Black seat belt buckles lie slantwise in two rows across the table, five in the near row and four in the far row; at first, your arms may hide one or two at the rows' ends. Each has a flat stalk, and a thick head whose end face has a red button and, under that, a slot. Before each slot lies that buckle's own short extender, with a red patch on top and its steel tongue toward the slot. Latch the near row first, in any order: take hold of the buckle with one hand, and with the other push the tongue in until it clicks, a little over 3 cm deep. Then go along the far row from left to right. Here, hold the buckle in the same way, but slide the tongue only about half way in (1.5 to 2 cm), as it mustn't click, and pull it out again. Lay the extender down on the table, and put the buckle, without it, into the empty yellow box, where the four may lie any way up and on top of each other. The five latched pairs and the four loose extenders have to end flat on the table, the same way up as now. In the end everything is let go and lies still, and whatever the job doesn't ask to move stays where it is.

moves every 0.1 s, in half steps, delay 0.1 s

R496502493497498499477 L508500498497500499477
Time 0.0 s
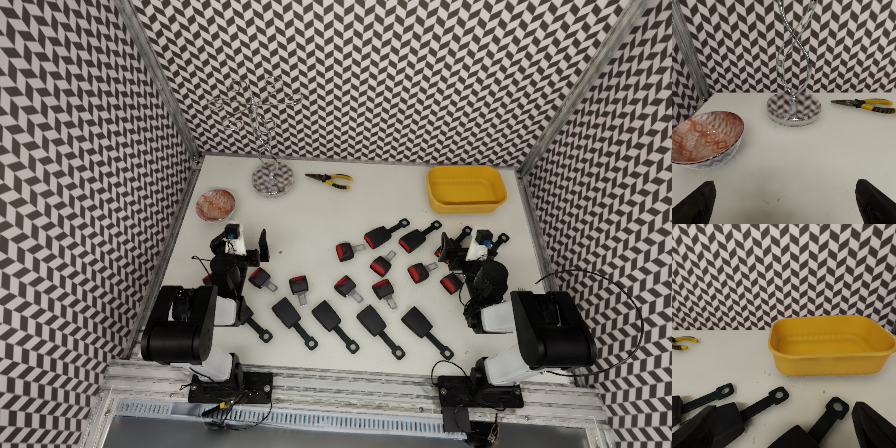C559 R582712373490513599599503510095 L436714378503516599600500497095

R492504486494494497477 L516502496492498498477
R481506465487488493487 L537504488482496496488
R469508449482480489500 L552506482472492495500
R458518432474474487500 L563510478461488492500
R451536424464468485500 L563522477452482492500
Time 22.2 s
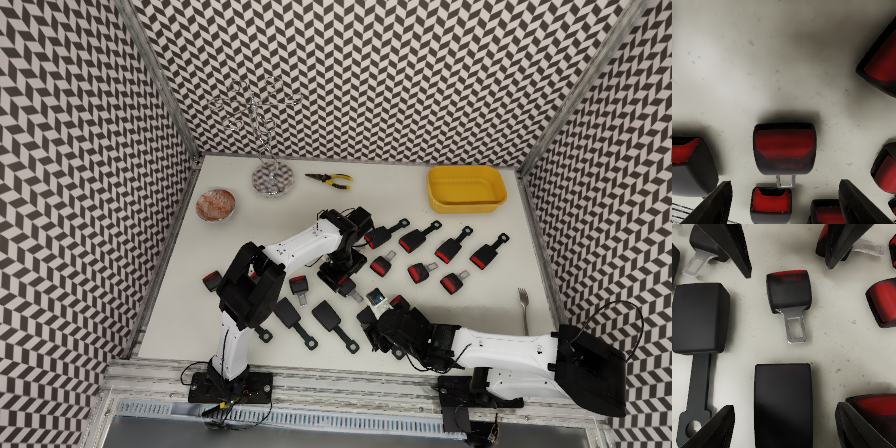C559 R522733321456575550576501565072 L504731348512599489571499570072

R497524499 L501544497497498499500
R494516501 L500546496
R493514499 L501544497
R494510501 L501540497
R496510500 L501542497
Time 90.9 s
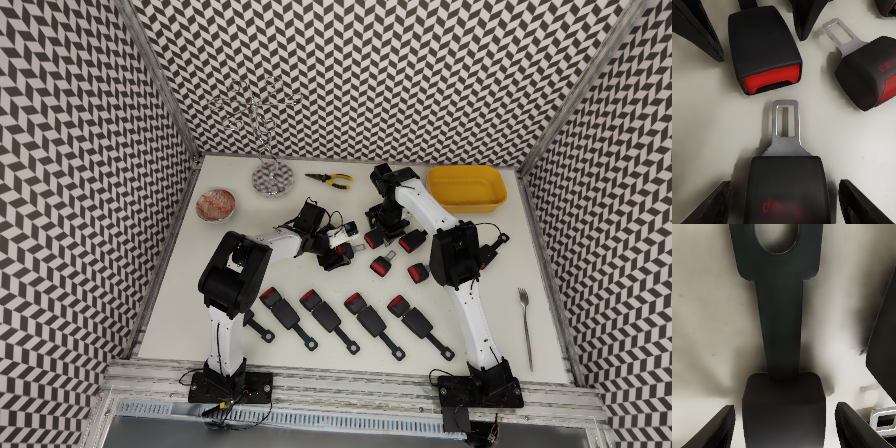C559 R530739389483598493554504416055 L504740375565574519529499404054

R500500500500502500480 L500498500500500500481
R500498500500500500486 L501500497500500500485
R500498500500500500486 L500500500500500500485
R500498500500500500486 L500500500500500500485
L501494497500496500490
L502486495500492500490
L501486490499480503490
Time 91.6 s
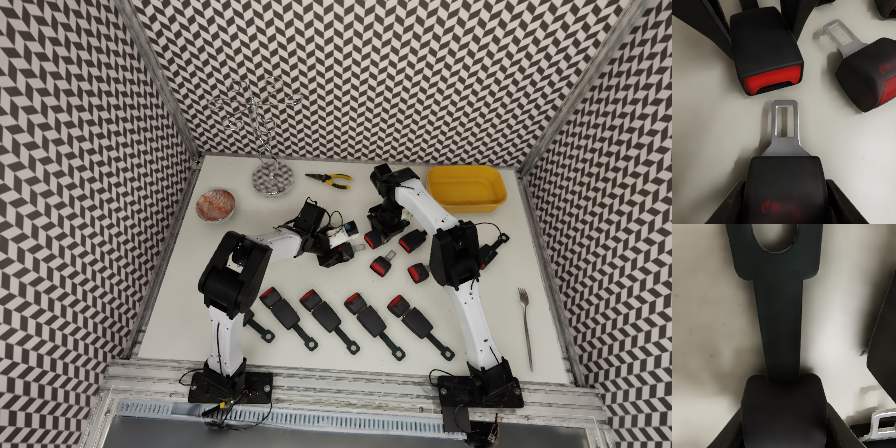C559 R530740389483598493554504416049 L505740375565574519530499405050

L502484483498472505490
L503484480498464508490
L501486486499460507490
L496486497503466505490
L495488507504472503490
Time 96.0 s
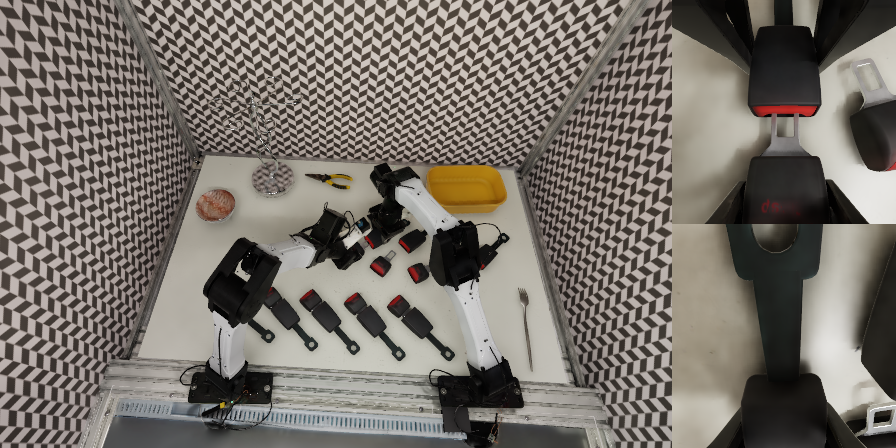C559 R531739388483598492554503416049 L512739375554577534554499416050

R500504500
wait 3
L500500500502502499490
L503500501
R500502500 L506498503506502494490
R502502499503500501490 L510496506507502492490
L509498504507502492490
L507500501505502493490
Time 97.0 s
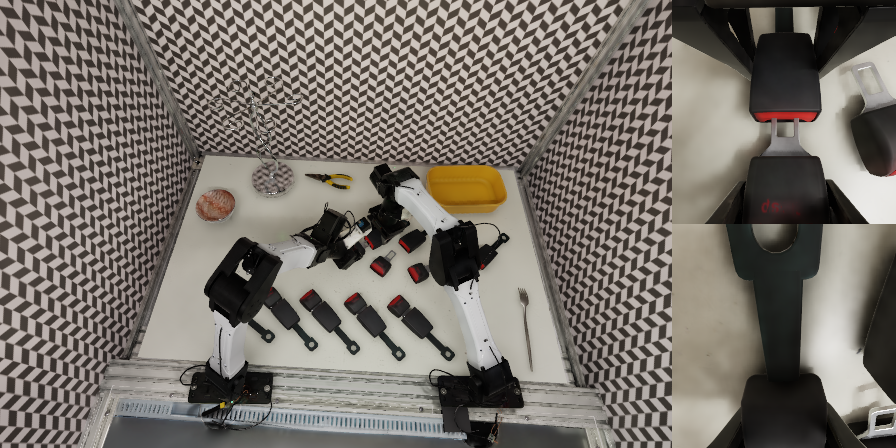C559 R530739388483598492554503416049 L512739376555576535554500416050

L506498499505502493490
L506496499503502494490
L504496500503502494490
L504496500503502494490
L504496500504502495490
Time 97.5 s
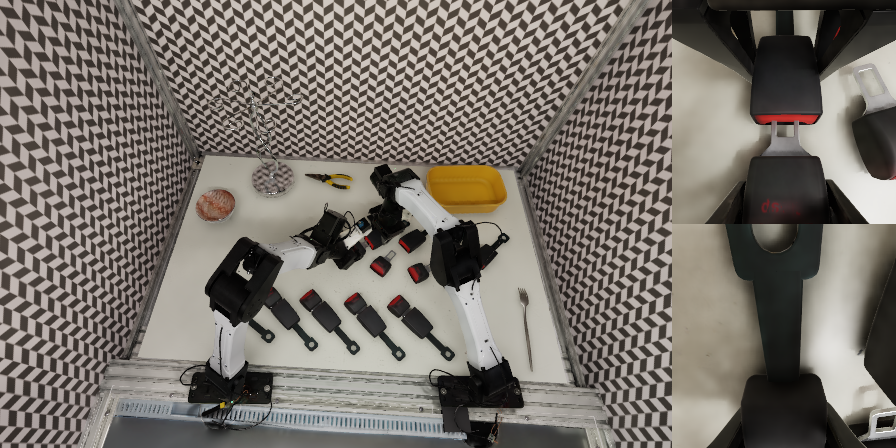C559 R530740388482598493554504416049 L513739376556575536554500416050

L504496500
L503496501
L503494501
L503494501
L502496499
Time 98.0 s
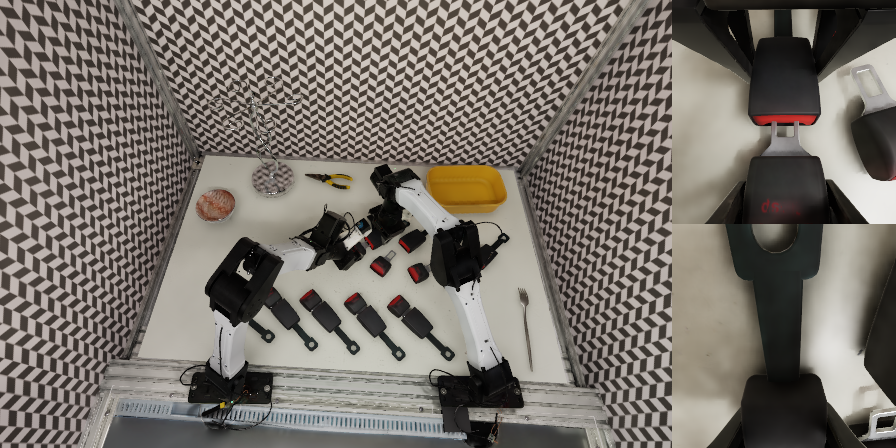C559 R530739388482598493554504416049 L513740376557574536554500416050

L502496499
L503494501
L502494499
L502496499
L496492497
L492488493
L478486485498502501490
L464482477
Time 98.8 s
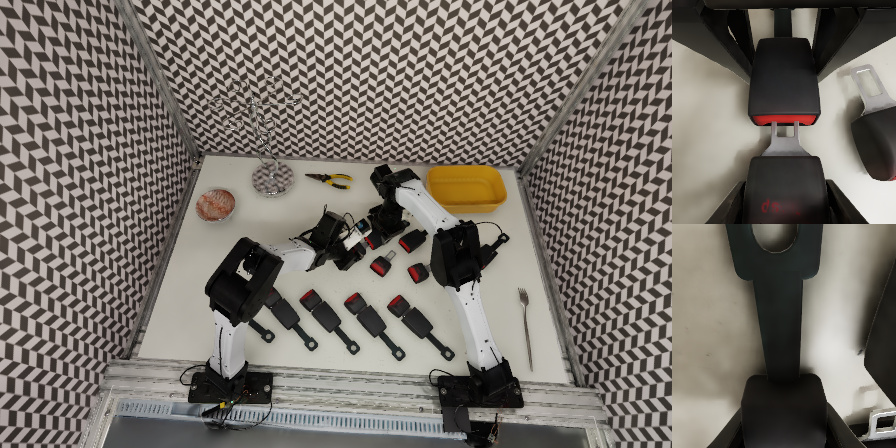C559 R530739388482598493554504416049 L513740375557573537554500416050

L454484471
L451488470498502505490
L461492483
L467502491501498506490
R499488503 L474510494499498507515
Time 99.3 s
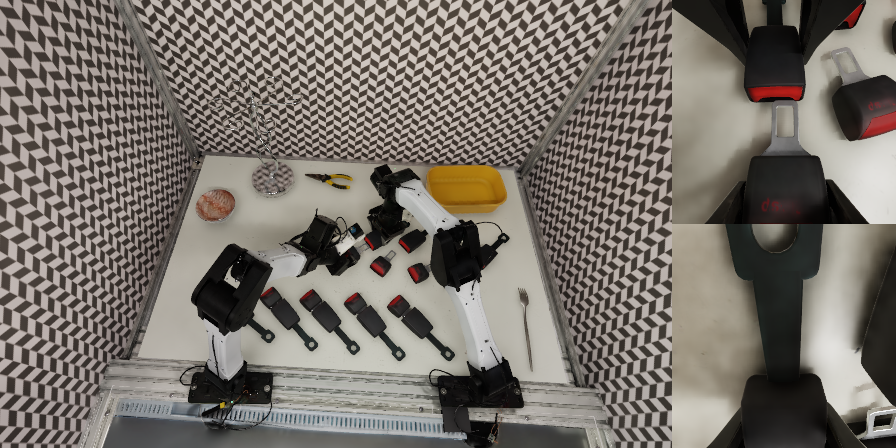C559 R530739388482598492554503416049 L508737370559573535552499414050

R499476503 L476510498499496507515
R501446502 L479494503498496505512
R500416504 L478484501498496505500
R500418504 L477484499497496506500
R503406498509500504490 L478460498496496509500
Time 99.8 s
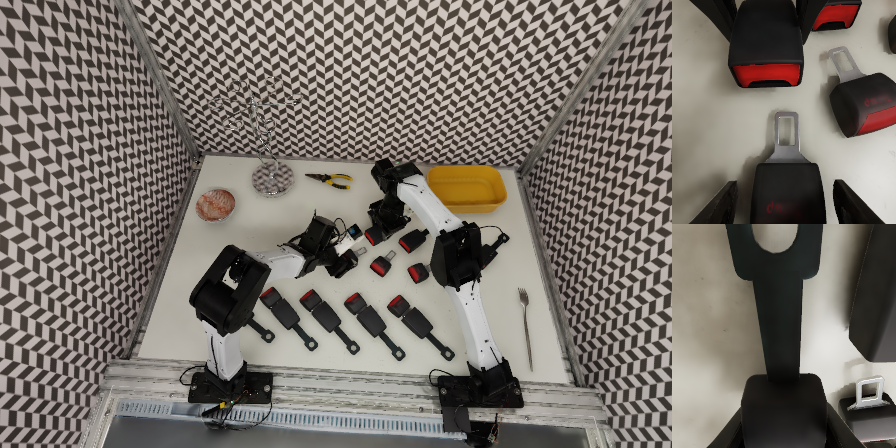C559 R529728390480598497554509416049 L508736370560571536551500414064

R508406486509500504490 L477440497494496510500
R521396497517504506490 L484432495494494510500
R529374516529506511490 L487436493494492510500
R547392540531512510490 L506474483492486511508
R564426558528516509490 L520506475489478513508
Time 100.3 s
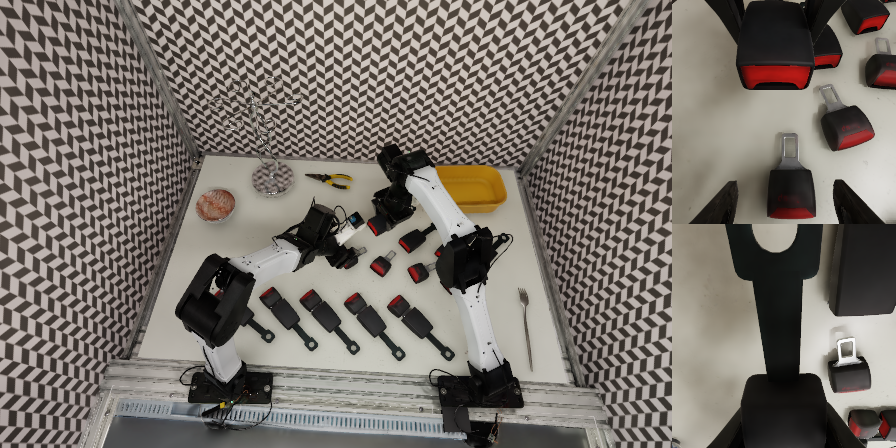C559 R533713389477597504552516416049 L509721371561569539552502415068

R558464559522514506490 L522522474487478514500
R556480563519514505490 L533522481490470510500
R552480565522512506490 L541522491491462509500
R554480568524512505490 L550528495491458509500
R555482575526512506490 L548534496494460510500
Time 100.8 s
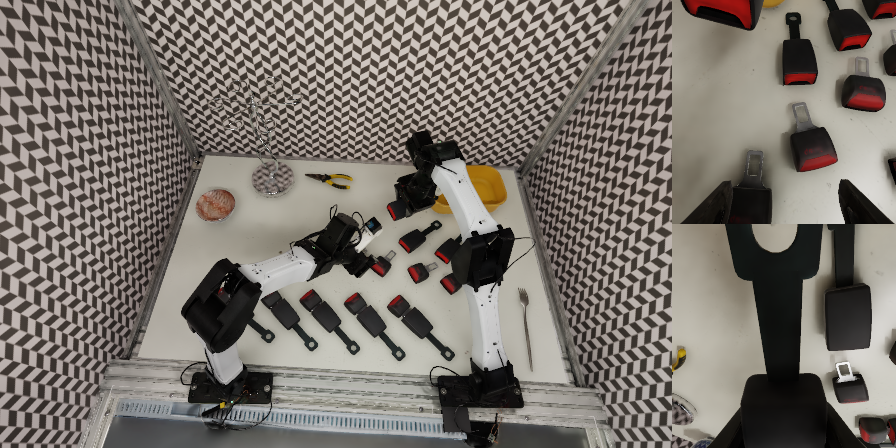C559 R547710397477596513540522411049 L523722363558571541559498419071

R563482580529514507490 L536536503496460509500
R560484579529512507490 L522534511499460510500
R560486579529512507490 L507538517499466510500
R558484580529512507490 L495542519500472509500
R555486579529512507490 L487544518500478509500
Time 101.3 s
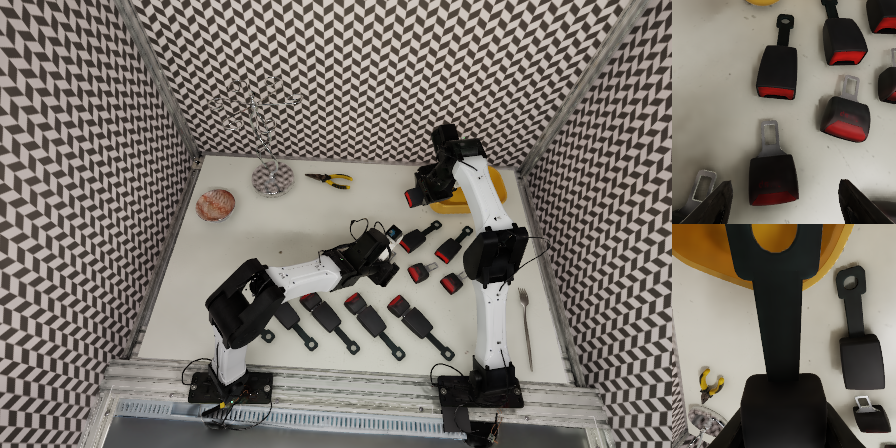C559 R561709408478594526529532410049 L533726361553571546569496428071

R557488582529512507490 L483538519501482511500
R559492586532512508490 L480534513500486512500
R556494588532512508490 L478532510500488512500
R557492590534512508490 L477530508498490513500
R560494590534512508490 L477532508499490514500
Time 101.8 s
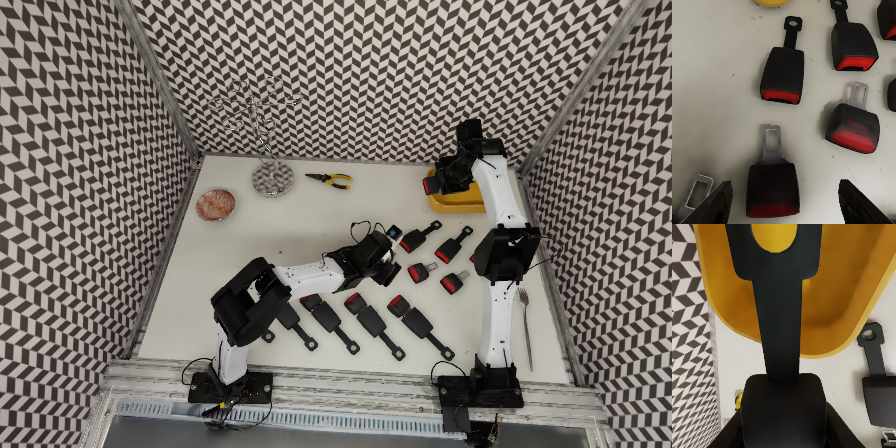C559 R575709417480590539519543412049 L534726362552570549571496430071

R557494590535512510490 L476534506497490515500
R552496585533512509490 L476534506497490515500
R544498579530510509490 L480530505498492513500
R534498573527508508490 L483520503499494510500
R524492567527506508490 L489508501498496505500
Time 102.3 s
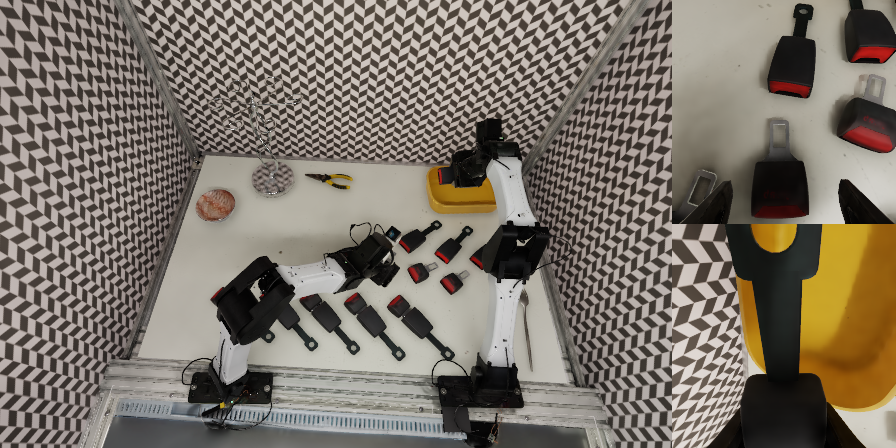C559 R587711426481585550509552415049 L532730363547572550574499432071

R519482563528504505490 L493504499
R512472555527502503490 L497502499
R510478551525502504490
R511484549523500503490
R513488548521502504490
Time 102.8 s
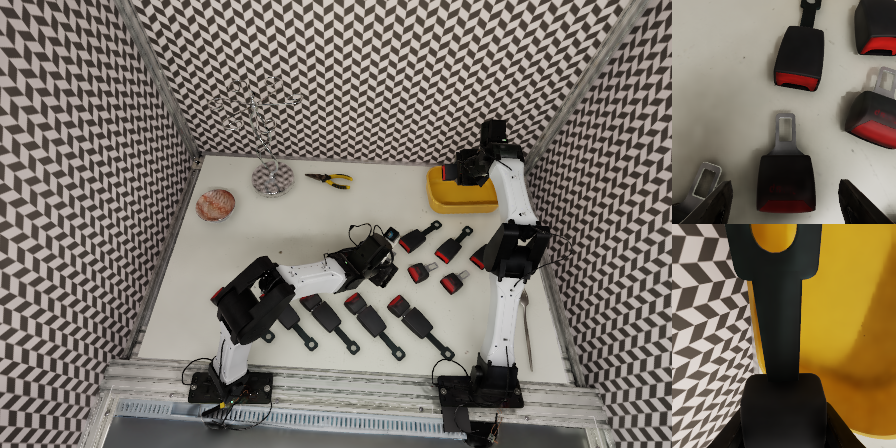C559 R590711430482582555506556418049 L531731363545574550574500433071

R515494547520502503490
R515496547520502503490
R512490546520500503490
R510486543520500503490
R506486540518500504490
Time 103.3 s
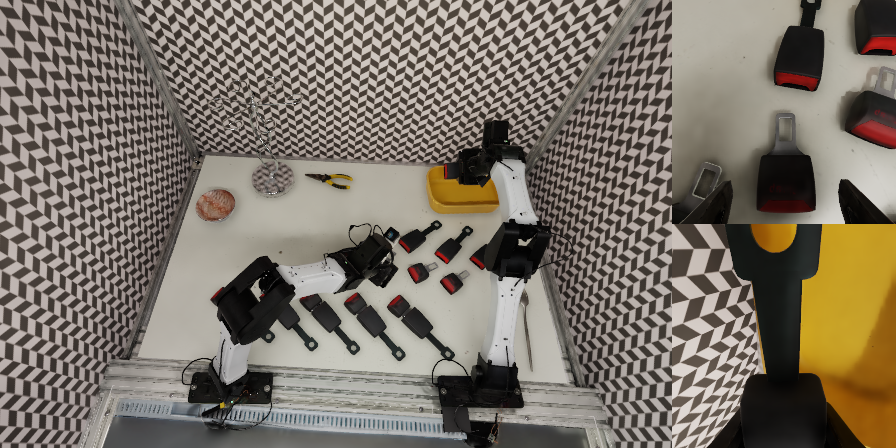C559 R592713431482581556504557418049 L531731363545574550574500433071

R504482539520498503490
R503480537520498503490
R500480537519498501490
R501482534517498502490
R501486531514498501490
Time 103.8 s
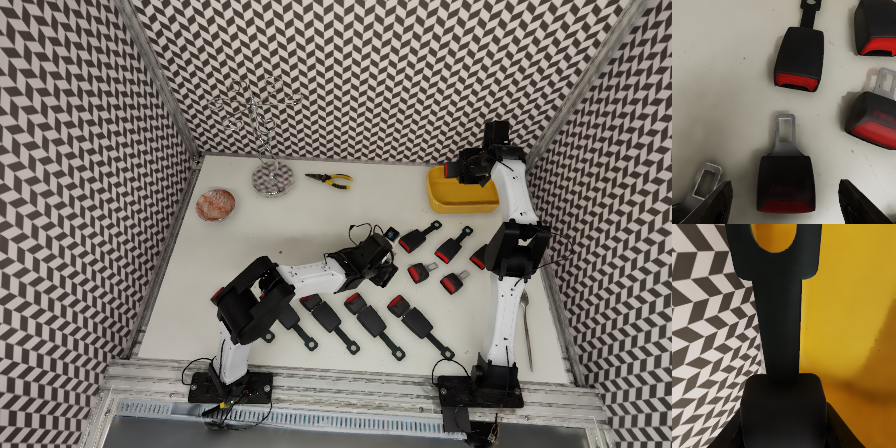C559 R592712433482579558504560420049 L531731363545574550574500433071

R502488524512498500490
R504486519510500501490
R501484511507500501490
R500486504
R499490503
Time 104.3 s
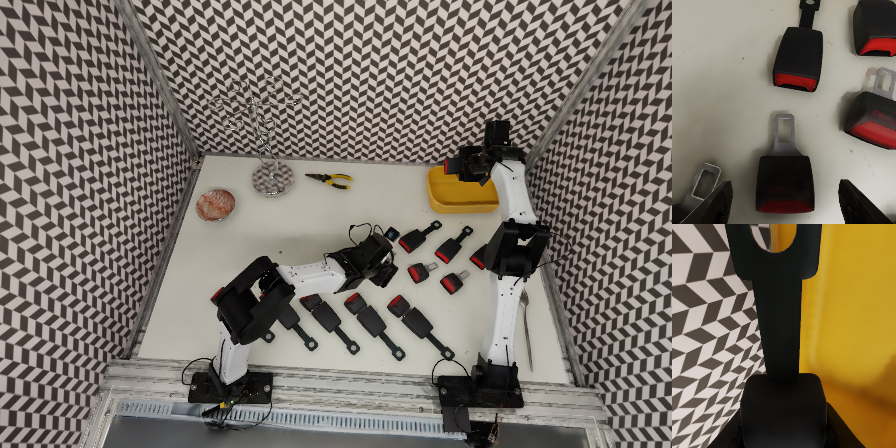C559 R593712436481576562504564423049 L531731363545574550574500433071

R500492500
R499494498
hold
R500502496
R500502496
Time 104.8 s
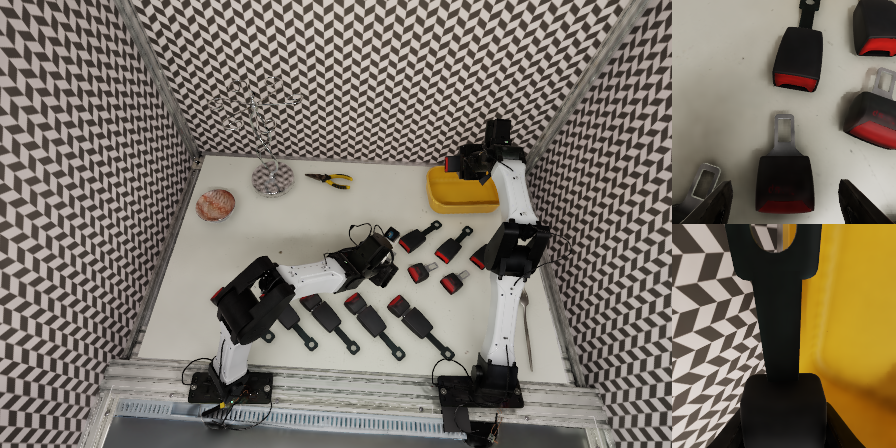C559 R593711437481576563504564424049 L531731363545574550574500433071

R500502496
R498502497
R500502496
R498502497
hold
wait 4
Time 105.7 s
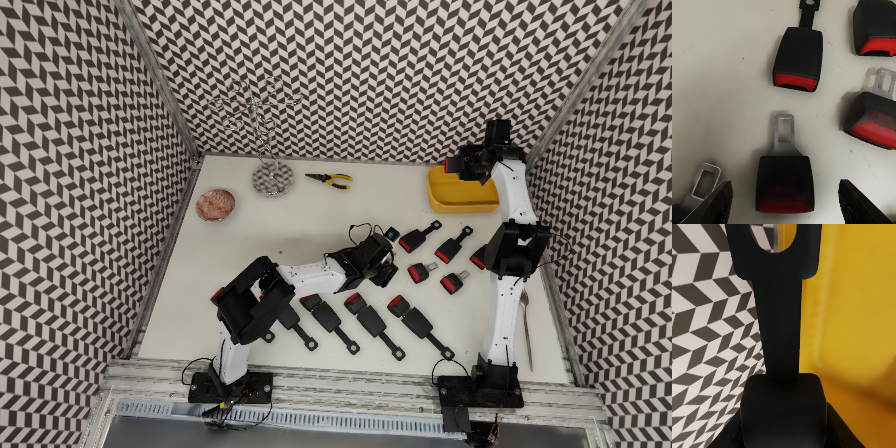C559 R593711436481576562503564423049 L531731363545574550574500433071

R497506499
R496514500497500499490
R491534500495498498490
R489548501493498499490
R491576500486498499490
R490604499481498499490
R490620499479498500490
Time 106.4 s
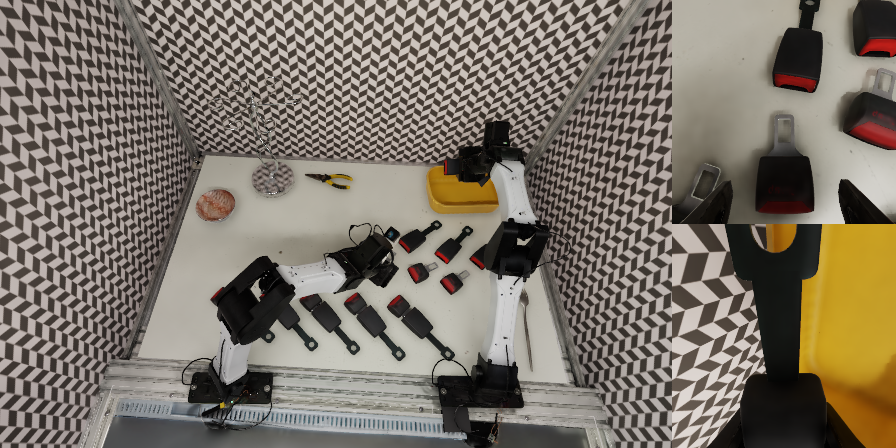C559 R592717436481578559503561420049 L531731363546573550574500433071

R491612496481498499490
R492586498487498498490
R493570499492498498490
R493552499
R494542501
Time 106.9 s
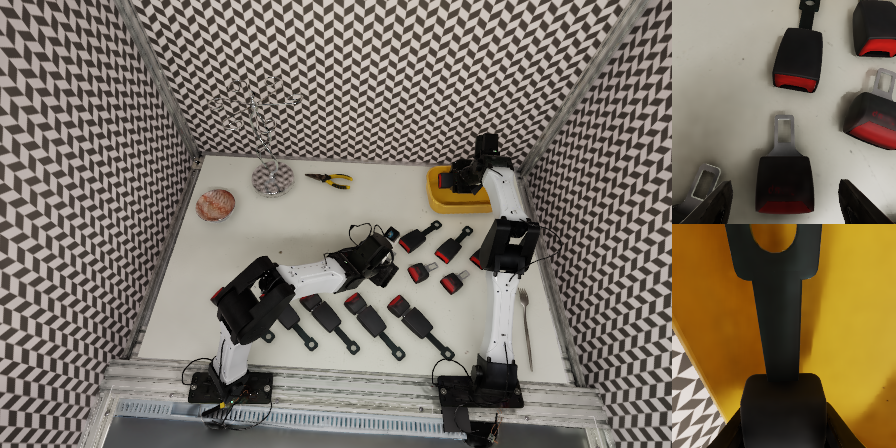C559 R592731436480583553503554416049 L531731363546573550574500433071

R493536499
R493532499
R493532499496498497514
R492532498496498497511
R494528497496498497509
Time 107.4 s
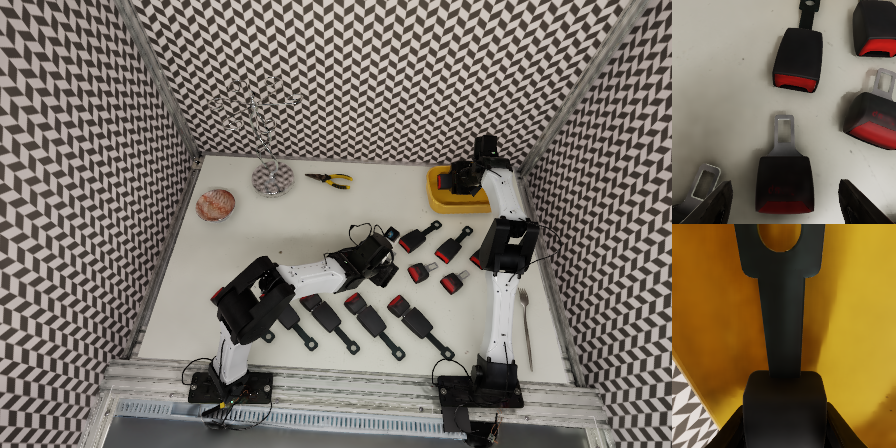C559 R592731437480582554503556417060 L531731363546573550574500433071

R495532491495498498500
R500526488493500499500
R504520491493500499500
R504498491
R503484489
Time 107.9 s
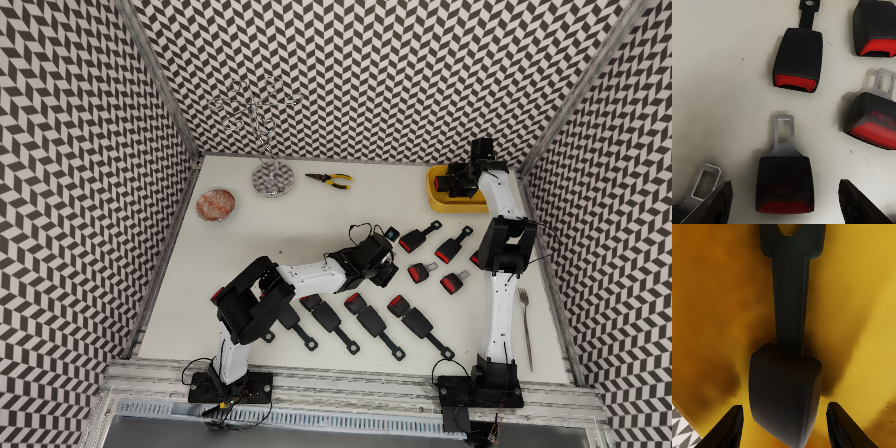C559 R591735436479583552504554416060 L531731363546573550574500433071

R504446486499500498500
R504414486503500498500
R505408488
R503386489511502499500
R504362491518502499500
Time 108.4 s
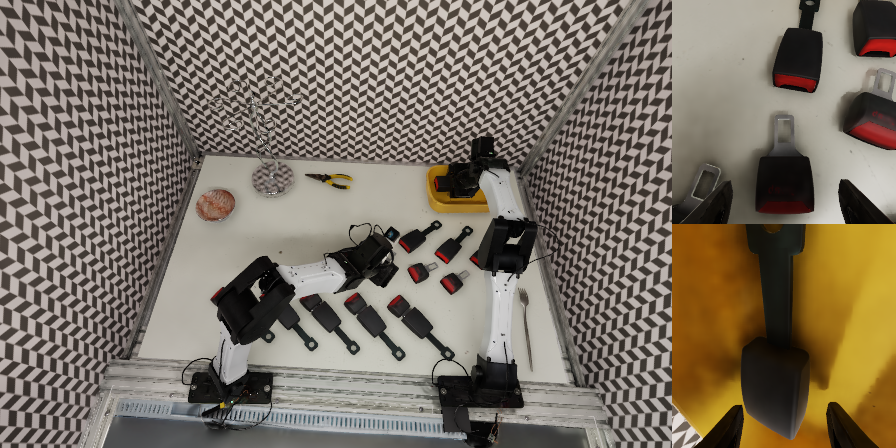C559 R590732434479585549505551414060 L531731363546573550574500433071

R506354494520502498500
R502360492520500498500
R498380485515498498500
R483414461502490495512
R468434442491484491513
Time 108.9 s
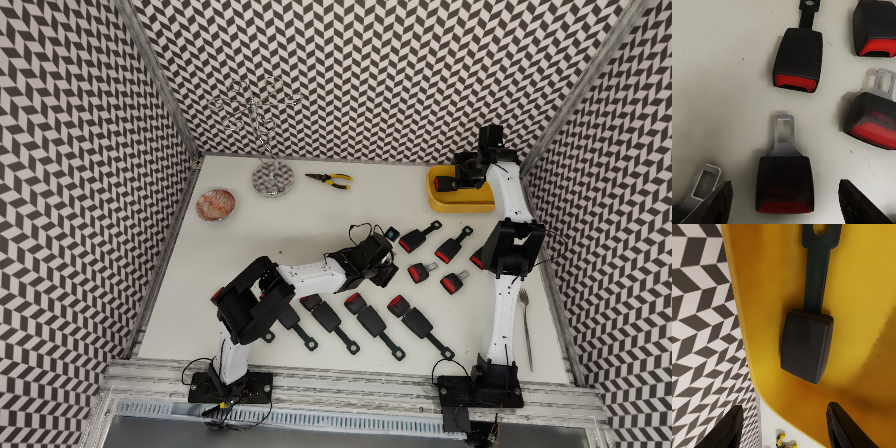C559 R590717433479581555506557418065 L531731363546573550574500433071

R453450423482478487507
R442456413476474486500
R451456420480476488500
R458456416479476487500
R461454414478476485500
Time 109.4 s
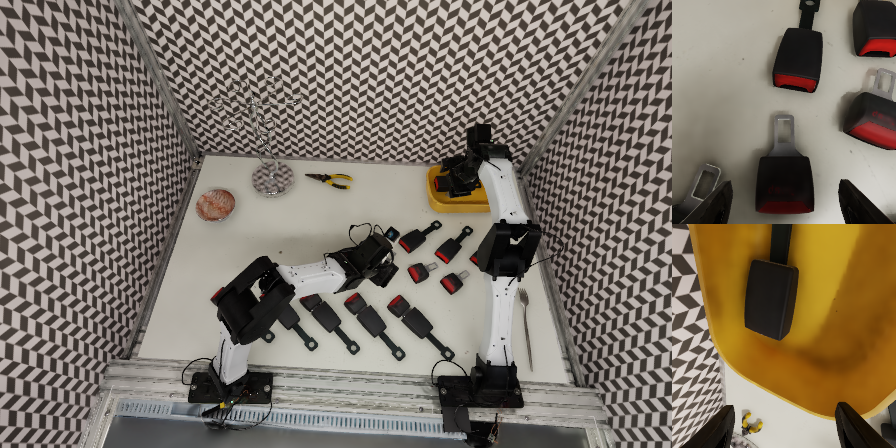C559 R579717421478590538523542412072 L531731363546573550574500433071

R467454420481478486500
R460452417481476486500
R458452413481476486500
R466450418482478487500
R464454415482478487500
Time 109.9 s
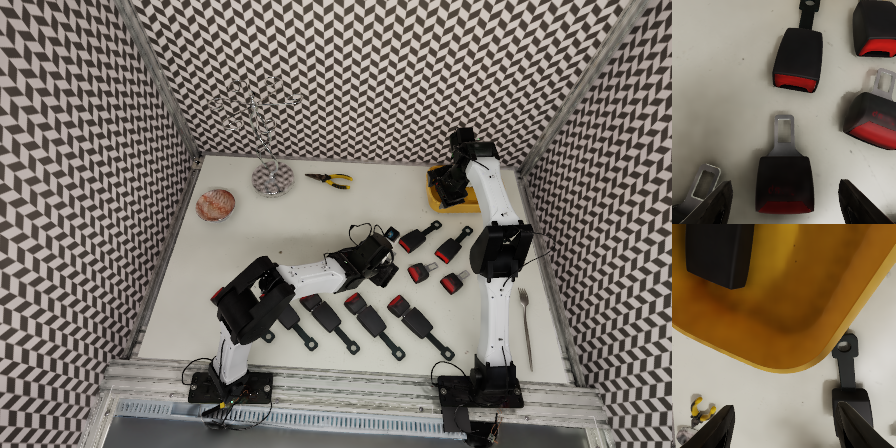C559 R570717409480596520540527412072 L531731363546573550574500433071

R464462410482476487500
R466462411482478487500
R463464409482476487500
R461468410481474486500
R475470422484482488500
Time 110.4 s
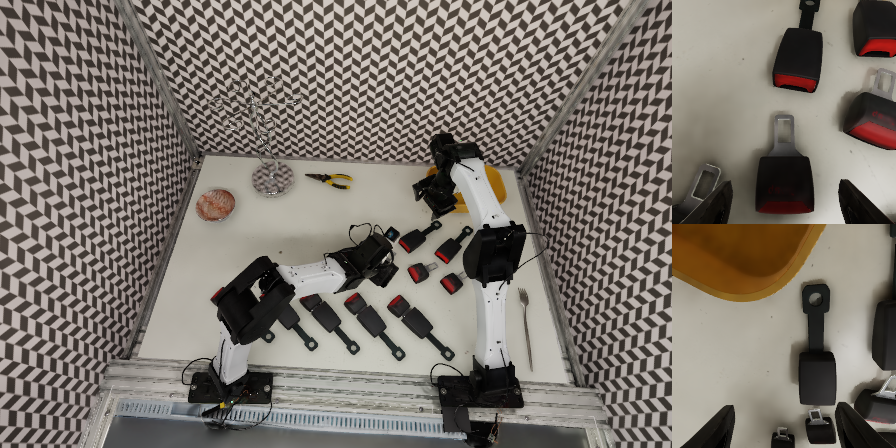C559 R560717396485599505556513418072 L531731363546573550574500433071

R483484436488486491500
R493496447491490491500
R502510462496494493500
R501514481
R502512492506500499500
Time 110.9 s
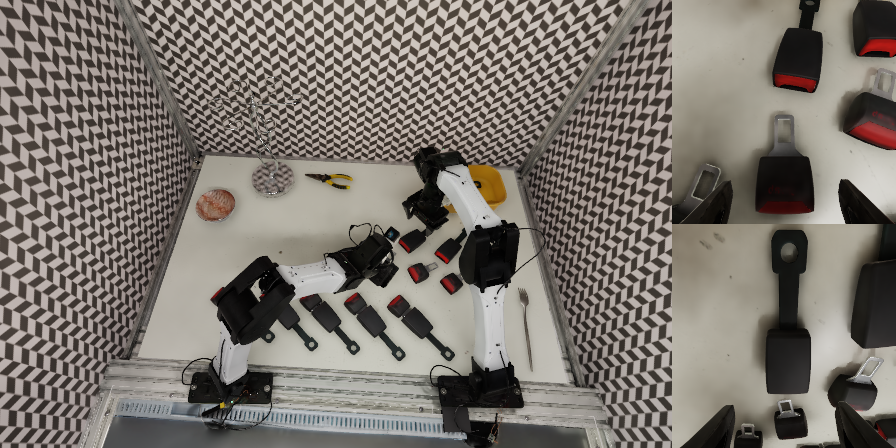C559 R557724386490599494562501422072 L531731363546573550574500433071

R503496501509500500500
R501488502510500501500
R501482502510500501500
R503484496507502501500
R503484496507502501500
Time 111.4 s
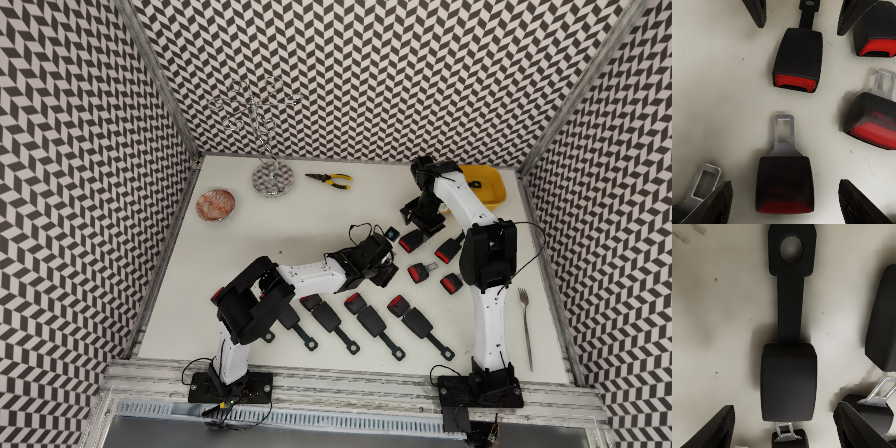C559 R557730387490599495563502422072 L531731363546573550574500433071

R504482495506502499500
R504478495
R503476496
R503478494
R502476492
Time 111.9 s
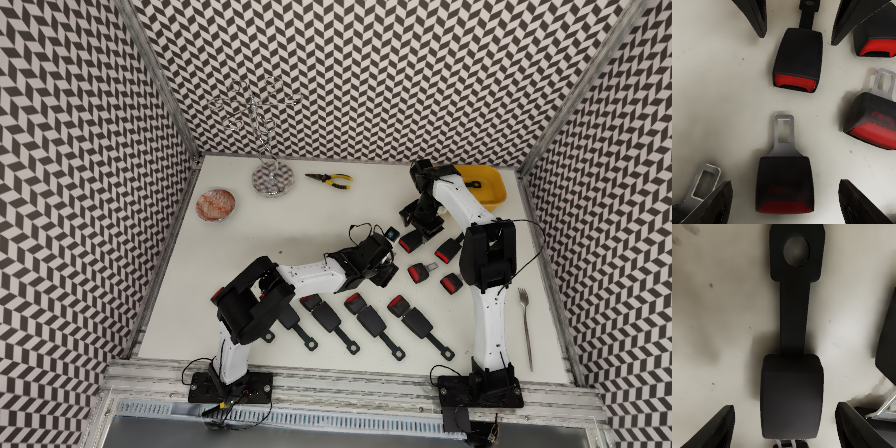C559 R557733388490599496563503422072 L531731363546573550574500433071

R504472491
R502468492
R502466492
R503466489
R503466489
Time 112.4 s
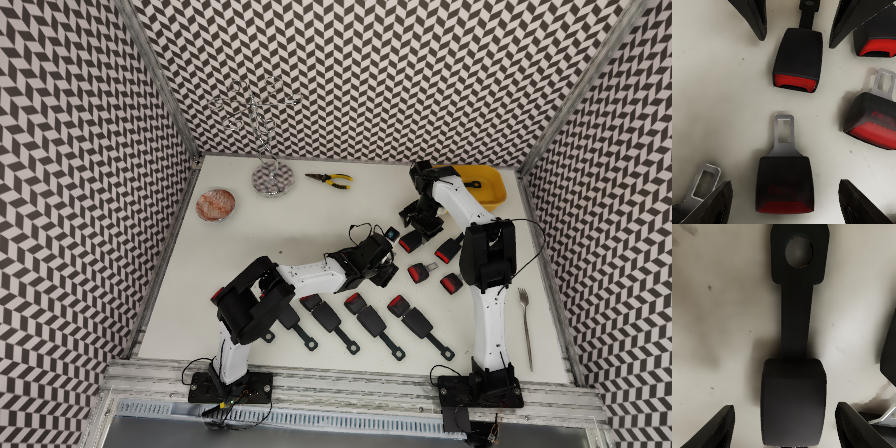C559 R557734388490599497563504422072 L531731363546573550574500433071

R503470489
R503480489
R502494492
R502504492
R500506496
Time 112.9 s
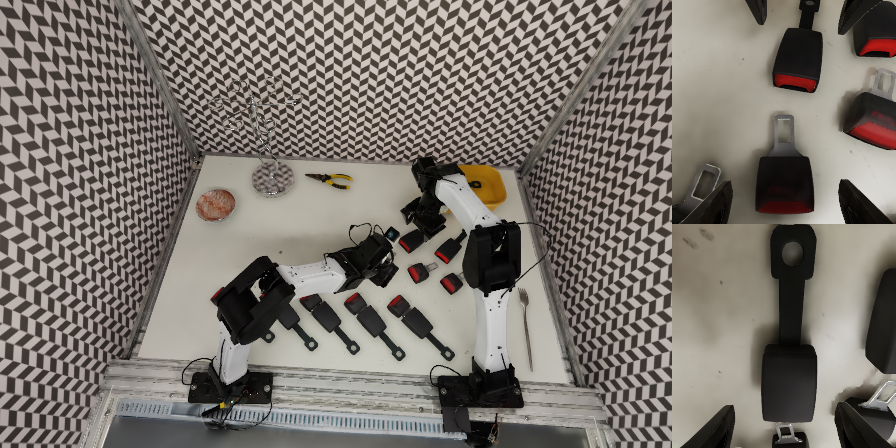C559 R557729387490600498563505422072 L531731363546573550574500433071

R499506498
R500506500
R500506500
R501506502
R501504502
R501504502
R501504502
R501504502
R501504502
R501504502
R498512501 L500508500500500500494
R498520501498502501500 L500516500500500500494
R497532499 L500528500
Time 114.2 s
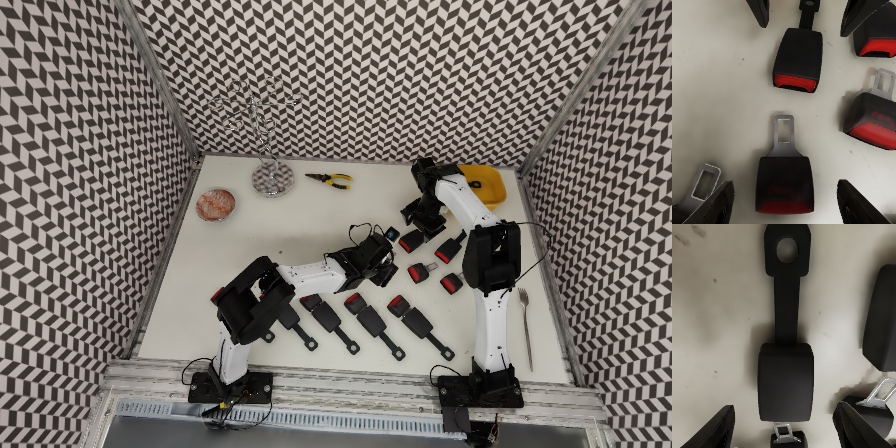C559 R557730386490600498562504422072 L531731363546573551574500433066

R497538499498504501500 L497536499
R495540498 L495538498
R495536503499504503500 L493536495
R493532504 L494532494
R493526504 L494526494
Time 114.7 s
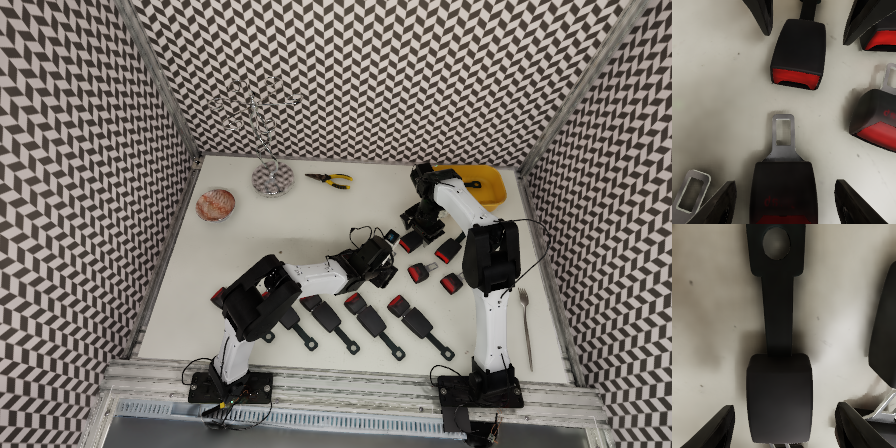C559 R557735385491600497561503421072 L532735363546573551574500433066

R492526502499504503500 L494526497499502503500
R492526502 L494528497
R491530500 L493530495
R493526499 L493526492
R493520499 L492522490
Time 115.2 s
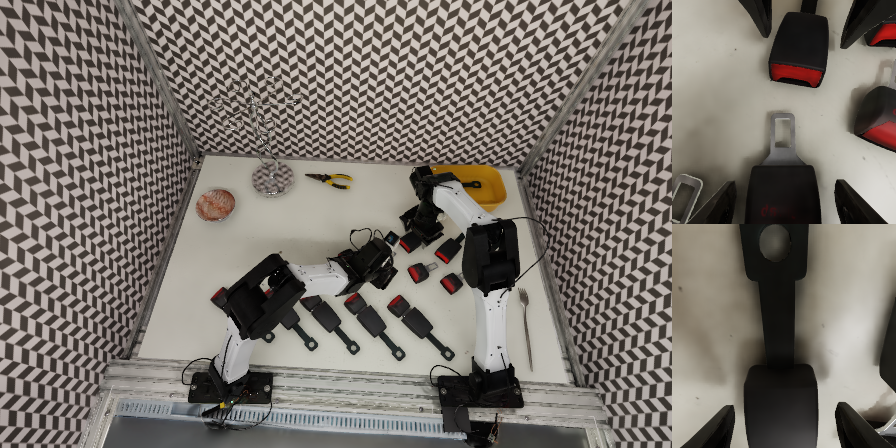C559 R557738385491600497560504420072 L532738364546573551574500433066

R491514500 L493516492
R491512500 L492516493
R492512498 L492516493
R492510498 L491518491
R495506498 L493516492
